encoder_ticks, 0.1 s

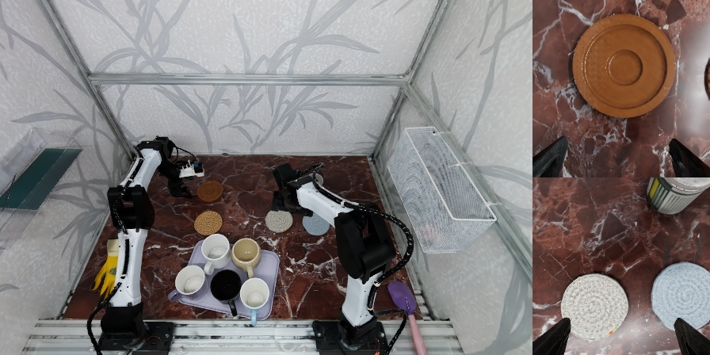R joints 26 107 77 -41 14 34, 393 -161 91, 39 -8 -92, -19 -98 0, 93. L joints 2 155 148 -80 24 83, 523 248 44, 5 -42 -91, -99 -15 1, 93. Camera -124 -62 877, 64 0 -77, 0 -100 0
2346,3266,2927,1582,2208,2437,93,2069,3812,3732,1141,2325,2987,93

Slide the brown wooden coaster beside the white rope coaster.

2346,3266,2927,1582,2208,2437,93,2047,3800,3640,1218,2322,2975,93
